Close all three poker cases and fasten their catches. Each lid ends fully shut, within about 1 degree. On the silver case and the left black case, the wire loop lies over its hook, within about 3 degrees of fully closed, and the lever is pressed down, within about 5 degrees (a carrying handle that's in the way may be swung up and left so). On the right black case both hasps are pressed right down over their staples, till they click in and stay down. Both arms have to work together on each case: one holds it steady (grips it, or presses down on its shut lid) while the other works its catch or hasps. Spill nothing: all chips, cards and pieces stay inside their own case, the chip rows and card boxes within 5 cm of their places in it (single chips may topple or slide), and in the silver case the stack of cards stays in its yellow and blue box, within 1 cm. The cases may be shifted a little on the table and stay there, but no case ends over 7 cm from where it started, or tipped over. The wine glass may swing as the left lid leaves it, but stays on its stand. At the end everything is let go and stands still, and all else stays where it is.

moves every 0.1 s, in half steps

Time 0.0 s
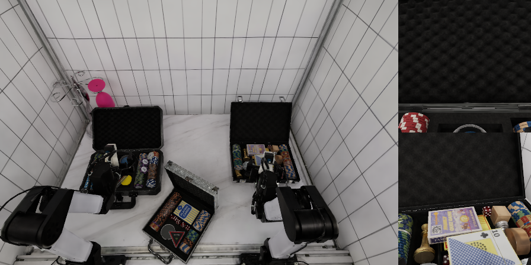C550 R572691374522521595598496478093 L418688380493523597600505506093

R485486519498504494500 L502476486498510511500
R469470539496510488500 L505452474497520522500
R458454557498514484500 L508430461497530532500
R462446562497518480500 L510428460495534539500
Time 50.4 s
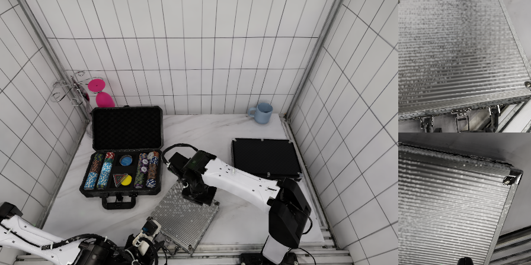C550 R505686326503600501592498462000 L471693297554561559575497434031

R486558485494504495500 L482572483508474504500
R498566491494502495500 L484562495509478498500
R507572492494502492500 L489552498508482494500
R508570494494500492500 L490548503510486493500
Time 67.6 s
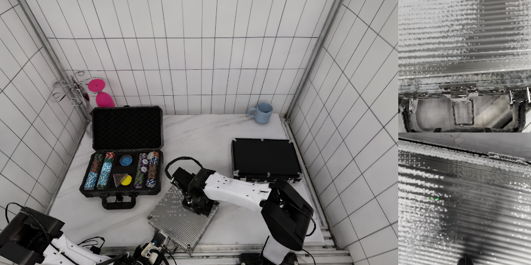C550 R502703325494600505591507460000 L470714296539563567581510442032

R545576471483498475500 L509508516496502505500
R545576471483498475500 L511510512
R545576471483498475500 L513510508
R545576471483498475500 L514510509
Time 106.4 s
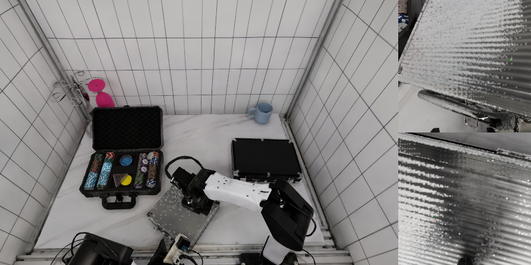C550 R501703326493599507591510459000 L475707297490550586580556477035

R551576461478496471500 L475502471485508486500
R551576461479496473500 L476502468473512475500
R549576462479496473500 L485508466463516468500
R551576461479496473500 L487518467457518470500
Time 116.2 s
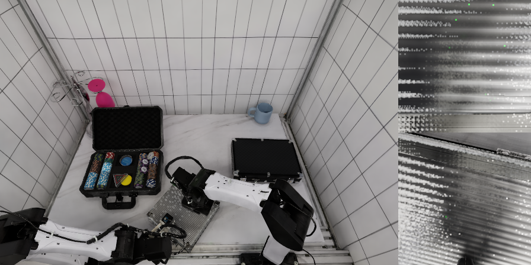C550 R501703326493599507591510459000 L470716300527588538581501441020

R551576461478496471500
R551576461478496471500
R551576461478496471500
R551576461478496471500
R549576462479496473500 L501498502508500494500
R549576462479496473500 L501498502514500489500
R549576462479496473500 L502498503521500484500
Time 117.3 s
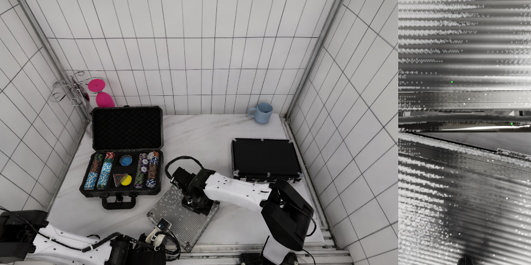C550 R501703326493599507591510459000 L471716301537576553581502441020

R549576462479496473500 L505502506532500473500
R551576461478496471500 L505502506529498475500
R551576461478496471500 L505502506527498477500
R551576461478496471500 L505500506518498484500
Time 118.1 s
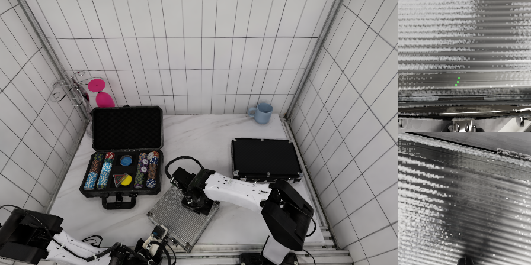C550 R501703326493599507591510459000 L471717301545562564580503441020

R551576461478496471500 L504496505504498492500
R551576461478496471500 L504496505504498495500
R551576461479496473500 L504496505
R549576462479496473500 L502494503
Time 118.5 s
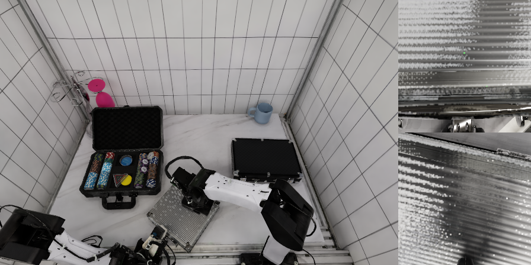C550 R501703326492599507591510459000 L471717301546561564580502441020

R551576461478496471500 L502494503
R551576461478496471500 L502494503
R551576461478496471500 L502494503
R549576462479496473500 L502492503505498494500
R549576462479496473500 L501490502508498491500
R549576462479496473500 L502490503515498486500
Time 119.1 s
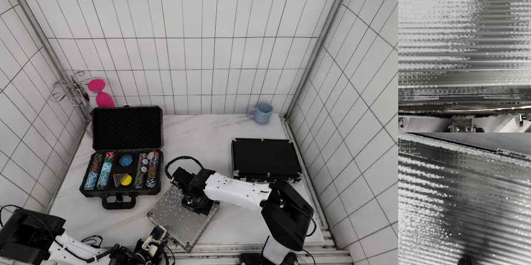C550 R501703326492599507591510459000 L471717301547558566580502441020

R551576461478496471500 L504492505521498484500
R551576461478496471500 L504496505524498482500
R551576461478496471500 L504494505524500479500
R551576461478496471500 L504494505521500481500
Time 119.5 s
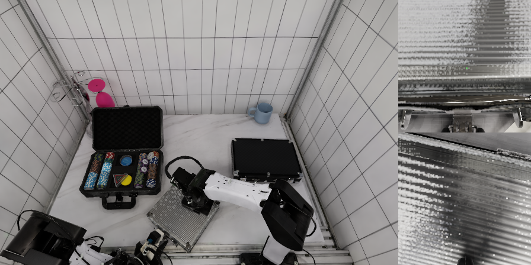C550 R501703326492599507591510459000 L471717302551547572581503441020

R549576462479496473500 L504492505516500485500
R549576462479496473500 L504492505510500490500
R549576462479496473500 L505492504506500495500
R551576461478496471500 L504494502
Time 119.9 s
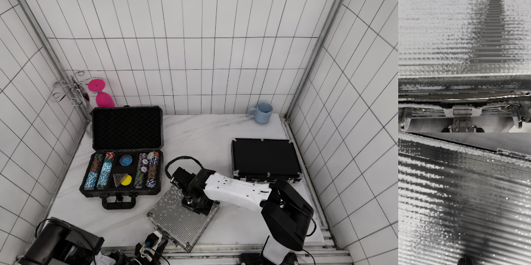C550 R501703326492599507591510459000 L471717302554539574580502440020

R551576461478496471500 L503494500
R551576461478496471500 L504494502
R551576461479496473500 L504494502
R549576462479496473500 L504494502
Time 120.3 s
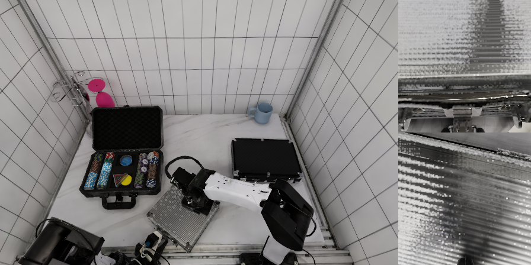C550 R501703326492599507591510459000 L471717302554539574580503440020

R551576461479496473500 L504496499
R551576461478496471500 L504496499
R551576461478496471500 L504496502
R551576461478496471500 L504496502
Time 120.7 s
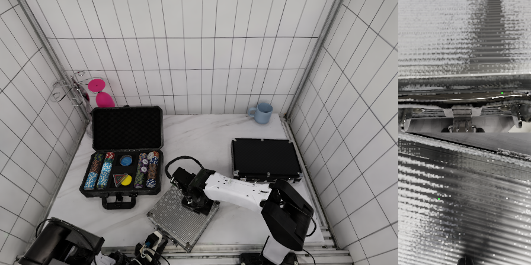C550 R501703326492599507591510459000 L471717302554539574580503440020

R551576461478496471500 L504498502
R549576462479496473500 L505498504
R549576462479496473500 L505498506
R549576462479496473500 L506498505
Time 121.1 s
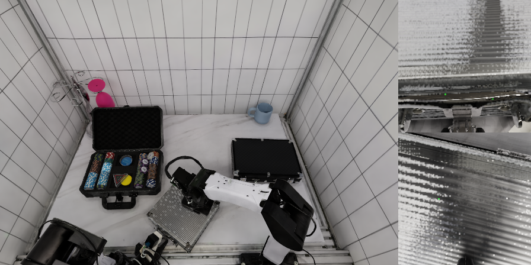C550 R501703326493599507591510459000 L471716302555539574580504440020

R551576461478496471500 L506498505
R551576461478496471500 L505498504
R551576461478496471500 L505498504
R551576461479496473500 L505498504
R549576462479496473500 L505498504
R549576462478496471500 L505498504
R551576461478496471500 L505498504
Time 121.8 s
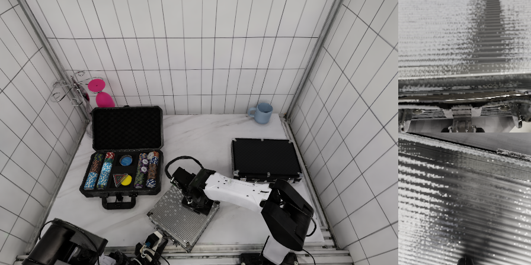C550 R501703326493599507591510459000 L472716302555539574579504439020

R551576461478496471500 L505498504498498497514
R549574462479496473500 L505498504498498497514
R549576462479496473500 L501504502497498500509
R549576462479496473500 L487518500497502510500
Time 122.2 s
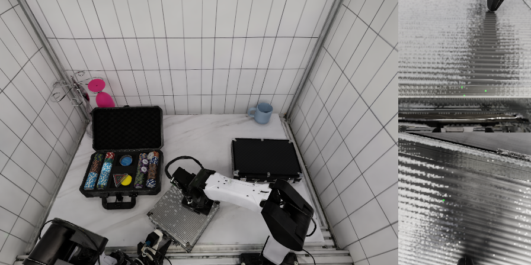C550 R501703326493599507591510459000 L474714303555535576581498441033

R551576461478496471500 L486522498497502512500
R551576461478496471500 L486522498497502512500
R551576461478496471500 L489520498497502510500
R549576462479496473500 L493514498498504507500
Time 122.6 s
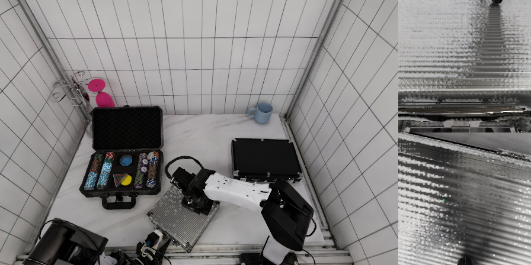C550 R501703326493599507591510459000 L473715303554536576581501442033

R549576462479496473500 L498510497496504505500
R549576462479496473500 L496508498
R551576461478496471500 L494506499
R551576461478496471500 L496502501
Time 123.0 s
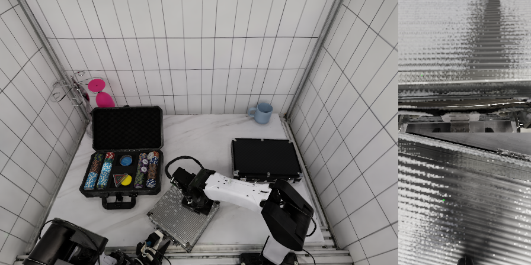C550 R501703326493599507591510459000 L472716303554539574580503440033

R551576461478496471500
R551576461479496473500
R549576462479496473500 L503496500
R549576462479496473500
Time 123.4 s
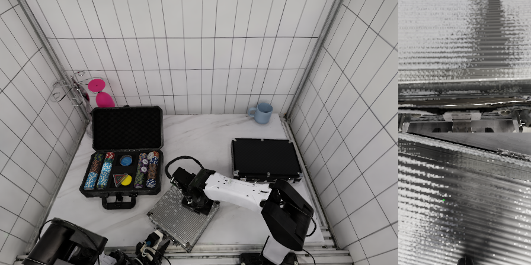C550 R501703326493599507591510459000 L472716303554539574580502440033

R551576461478496471500
R551576461478496471500
R551576461478496471500
R551576461478496471500 L494496492498494501515
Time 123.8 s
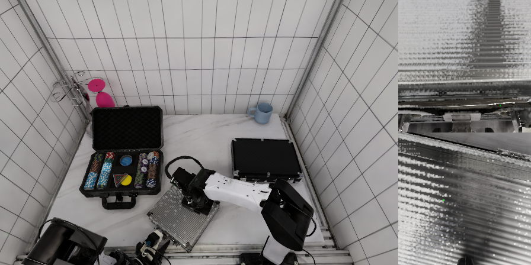C550 R501703326493599507591510459000 L472716303554539574580502440033

R549576462479496473500 L488492484497490502515
R549576462479496473500 L483488478496484508508
R549576462479496473500 L471492479497476520500
R551576461478496471500 L459502496504478525500
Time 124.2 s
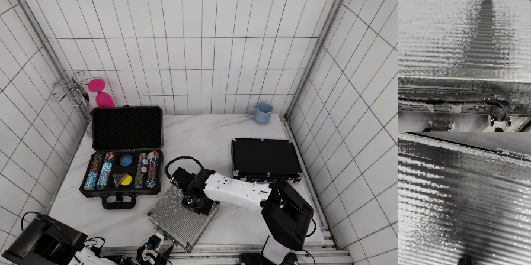C550 R501703326493599507591510459000 L474714298552543574583497444047

R551576461478496471500 L453500498506476531500
R551576461478496471500 L453500498505476534500
R551576461479496473500 L461496495505474534500
R549576462479496473500 L459496496502472536500
